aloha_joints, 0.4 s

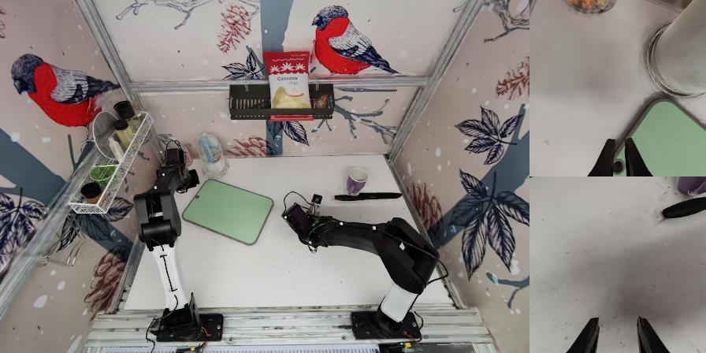R joints 46 102 58 -18 40 57, 347 -106 72, 70 -20 -69, -34 -94 -8, 32. L joints 11 127 101 -32 6 -8, 545 391 66, 51 1 -86, 26 -95 15, 8. Camera -119 58 895, 64 1 -77, -1 -100 -2
[0.185, 2.224, 1.762, -0.562, 0.102, -0.144, 0.09, 0.808, 1.775, 1.006, -0.314, 0.694, 0.998, 0.36]

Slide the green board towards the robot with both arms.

[0.204, 2.395, 2.012, -0.811, 0.140, -0.164, 0.03, 0.923, 1.978, 1.325, -0.620, 0.632, 1.189, 0.21]
